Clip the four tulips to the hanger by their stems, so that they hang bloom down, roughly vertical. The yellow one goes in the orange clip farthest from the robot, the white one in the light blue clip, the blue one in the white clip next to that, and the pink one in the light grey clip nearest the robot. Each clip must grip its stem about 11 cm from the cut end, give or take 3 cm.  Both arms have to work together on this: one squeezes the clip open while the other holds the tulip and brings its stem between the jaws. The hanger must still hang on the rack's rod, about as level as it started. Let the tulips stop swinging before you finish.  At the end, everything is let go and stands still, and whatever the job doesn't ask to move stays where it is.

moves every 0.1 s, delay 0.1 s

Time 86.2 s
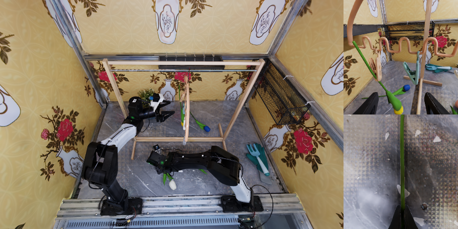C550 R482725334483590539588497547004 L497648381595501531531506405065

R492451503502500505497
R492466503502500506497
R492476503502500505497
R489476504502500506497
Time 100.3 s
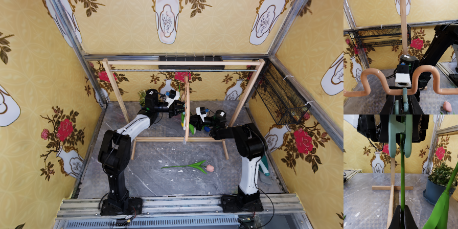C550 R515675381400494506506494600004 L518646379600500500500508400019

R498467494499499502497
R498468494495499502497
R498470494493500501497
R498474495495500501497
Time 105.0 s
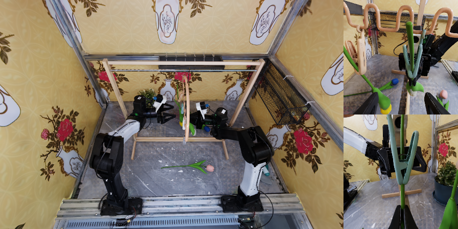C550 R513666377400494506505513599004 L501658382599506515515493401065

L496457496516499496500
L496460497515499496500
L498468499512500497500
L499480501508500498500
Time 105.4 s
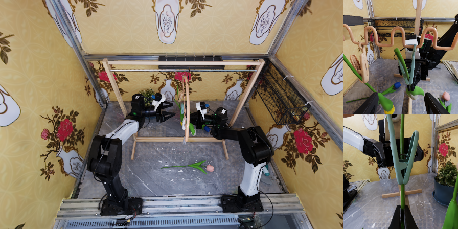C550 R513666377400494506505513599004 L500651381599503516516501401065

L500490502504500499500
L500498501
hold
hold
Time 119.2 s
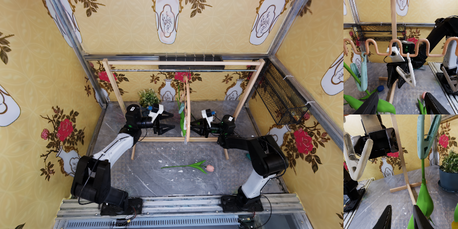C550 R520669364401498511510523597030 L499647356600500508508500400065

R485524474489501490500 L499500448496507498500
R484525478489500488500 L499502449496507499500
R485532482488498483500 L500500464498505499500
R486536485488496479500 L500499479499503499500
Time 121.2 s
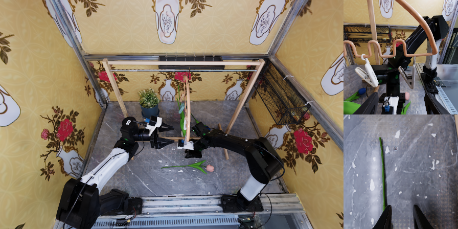C550 R518712342446584495502507600030 L499646338600498500500497400065

R506501479503495494500
R506501481502496494500
R506502481501496495500
R505501482501497495500
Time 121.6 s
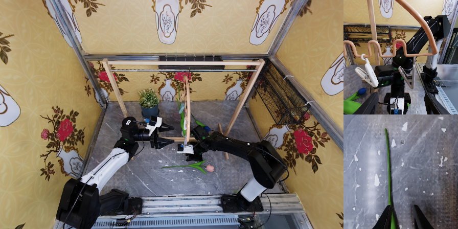C550 R519713338451587497498502600030 L499646338600498500500497400065

R505501482500497496500
R504500483500497496500
R504500486499498497500
R504500488498498498500
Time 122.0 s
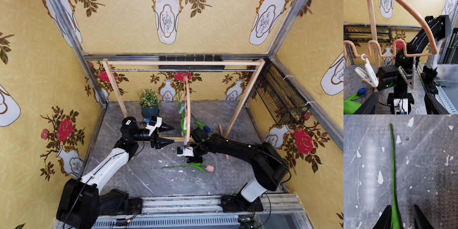C550 R519713336454589499496499600030 L499646338600498500500497400065

R504499489
R504499489
R503499489
R503499490
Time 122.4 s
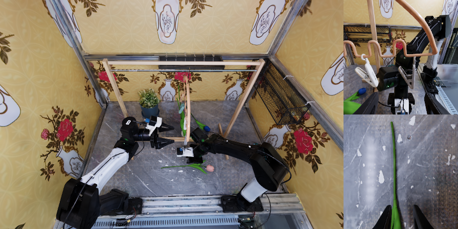C550 R520713335455590498496500600030 L499646338600498500500497400065

R502499491
R501499493
R500500495
R499500497
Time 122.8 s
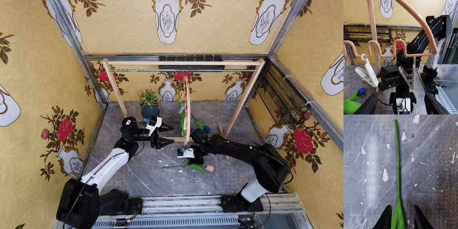C550 R521713333456590497495501600030 L499646338600498500500497400065

hold
hold
hold
hold
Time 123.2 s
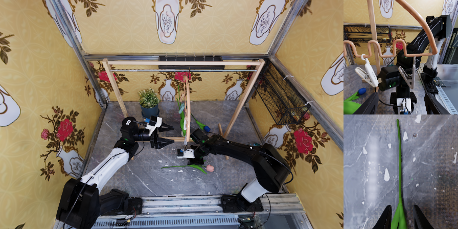C550 R520713333456590497495501600030 L499646338600498500500497400065

hold
hold
R491508499501503500494
R483516497501506500494
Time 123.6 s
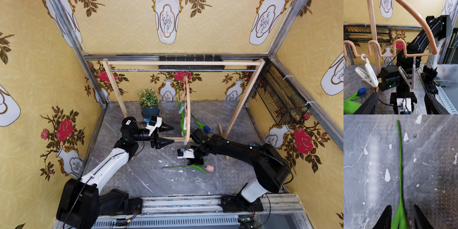C550 R520713332456590496495502600029 L499646338600498500500497400065

R483523498501506500500
R488526504501507499500
R495527510501507499500
R497524511502506499500
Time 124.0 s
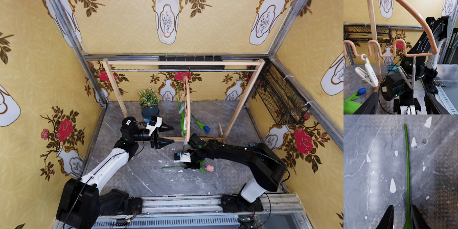C550 R516718329455589496496503600024 L499646338600498500500497400065

R497520509502505499500
R498517509502504499500
R498515508502504499500
R500516508502503498500
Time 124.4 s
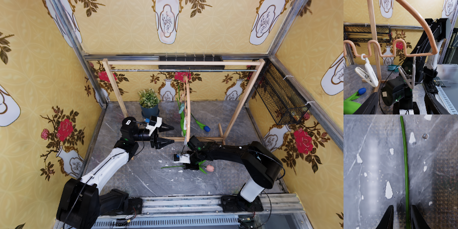C550 R515723330454589497498502600024 L499646338600498500500497400065

R500513507501503498493
R501511506501503498493
R501508506501503498500
R502508505501503498500
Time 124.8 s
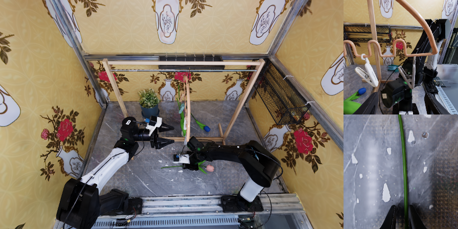C550 R515725330454589498498502600018 L499646338600498500500497400065

R502508505501503498500
R502508505501503498500
R502507504500503498482
R501505503500502498482
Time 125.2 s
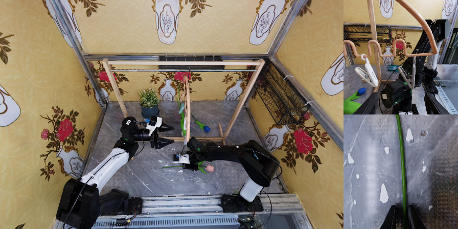C550 R515726331454589499499501600012 L499646338600498500500497400065

R502503501500501498495
R502503501
R502503501
R502503501
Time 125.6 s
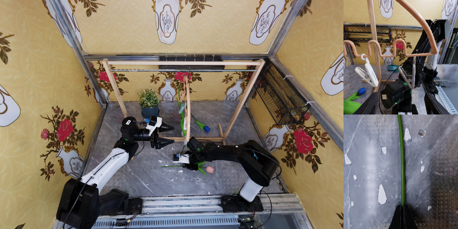C550 R515726331454589499500501600004 L499646338600498500500497400065

R502493501
R502484500
R509466501
R515449501
R513453501
R507464502502499503497
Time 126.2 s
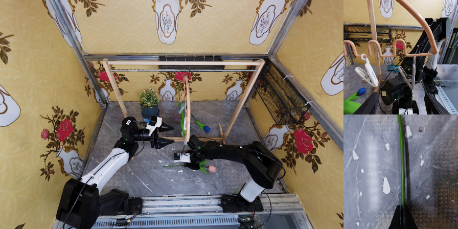C550 R517720331458591499501502600004 L499646338600498500500497400065

R503481499
R502489498
R500488500501498503497
R498487501501498503497
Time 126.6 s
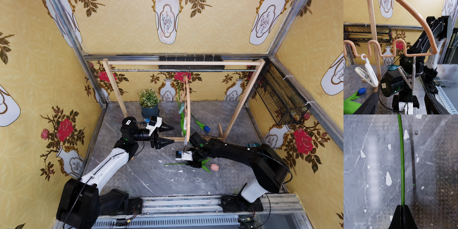C550 R519716331458591498501502600004 L499646338600498500500497400065

R497487502502499504497
R496488502502499504497
R496491502501499504497
R496495501
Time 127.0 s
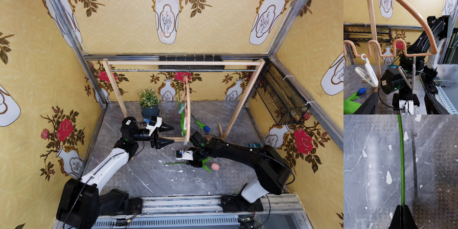C550 R519714331457590500500501600004 L499646338600498500500497400065

R498499500
hold
hold
hold
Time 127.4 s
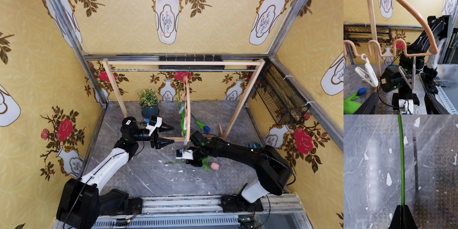C550 R519713331455589499500501600004 L499646338600498500500497400065

hold
R498490499501503507497
R495478498502505514497
R494472497503507520497
R493472497502508523497
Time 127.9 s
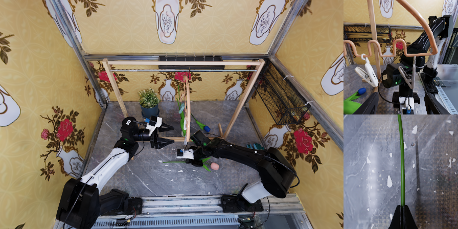C550 R518709331449586502502499600004 L499646338600498500500497400065

R492479498500508525497
R491483500500507525497
R489482502500507526497
R486477503501506528497
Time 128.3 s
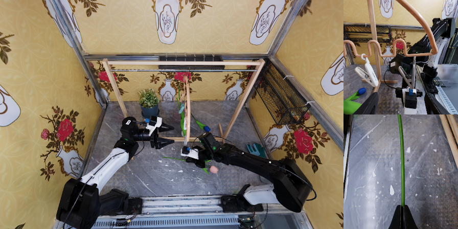C550 R517702330429570508510499599004 L499646338600498500500497400065

R485471504502506529497
R485466504503506530497
R485462505503505530497
R486460505504505530497
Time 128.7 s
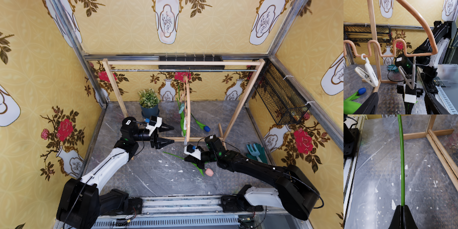C550 R514697330416552513515501599004 L499646338600498500500497400065

R490460504503505530497
R493460503503505530497
R497459502504505530497 L495501495500502501500
R499459502504504529497 L491502490500503501500
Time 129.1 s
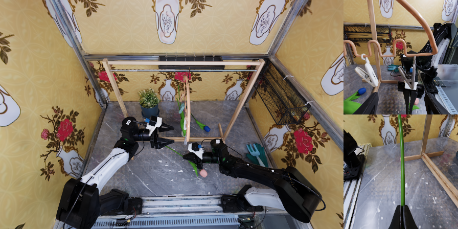C550 R512689330406529517519505598004 L499646338600498500499496400065

R500464502504504524497 L490502488500504501500
R502469502503503520497 L492498492501503500500
R503473501503503516497 L496495497502502500500
R504479500502503514497 L498494501
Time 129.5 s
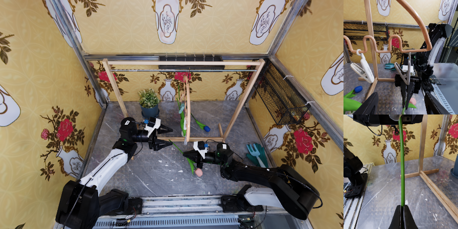C550 R511680330402508520520506598004 L497648336600499496496494400065

R504484500501503511497 L499493504
R504487500500503510497 L499491506
R505487501500503510497 L499490507503500499500
R505489501499503509497 L499489506503500499500
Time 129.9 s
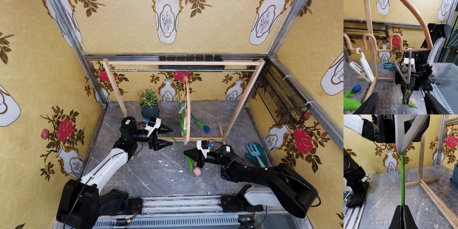C550 R512675330402498520520506598004 L497648336600499496496493400065

R504493501499503507497 L499489505503501499500
R504496501499503505497 L499488503504500499500
R503499502499503503497 L499489502504500499500
R503502502499503502497 L498490501504500499500
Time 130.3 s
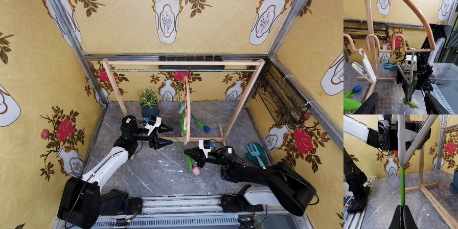C550 R512672329402493520519507598004 L498648337600500495495493400065

R503503502498503502497 L498490501504500499500
R503503502498503501497 L498490501504500499500
R503502503499503501497 L499491501503500499500
R502499503500503501497 L499494500
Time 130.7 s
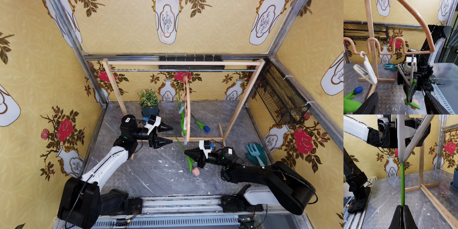C550 R512673329402493521520508598004 L497646338600499495495495400065

R501499502 L499497500
hold
hold
hold
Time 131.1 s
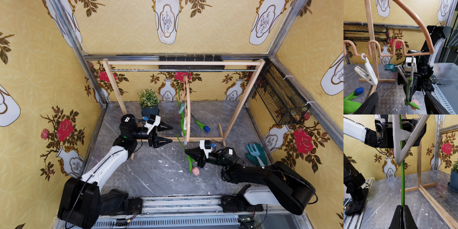C550 R513673330403491523522508597004 L497646338600499495495495400065

hold
hold
R501499500499499500497 L515497497501503500500
R502498501 L529496494501507500500
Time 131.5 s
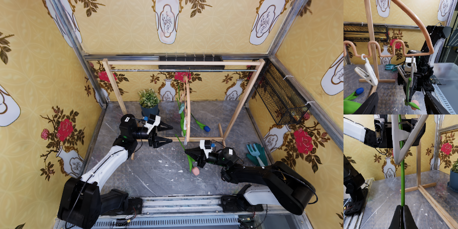C550 R513673330403491523523508597004 L497645338600499495495496400065

R502497501499499501497 L530498495500507500500
R502498500 L530503498498505500500
R501498499 L526505501498502501500
R500498499 L524503502499501500500
